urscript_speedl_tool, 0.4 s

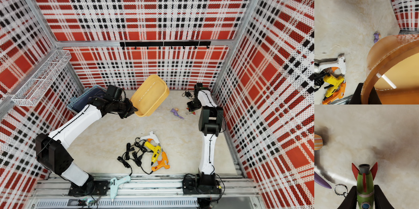R 259 830 634, -8 98 17, 91 0 41, 24. L -131 642 487, 58 72 37, 60 -69 41, 5. Camera 881, 0 77 64, 100 0 0

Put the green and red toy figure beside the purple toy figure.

speedl(in_tool([-0.023, -0.008, 0.051, 0.00, -0.06, 0.03]), a=5) # right
rq_move(255) # right
speedl(in_tool([0.001, -0.001, 0.002, 0.00, 0.00, 0.00]), a=5) # left
rq_move(255) # left
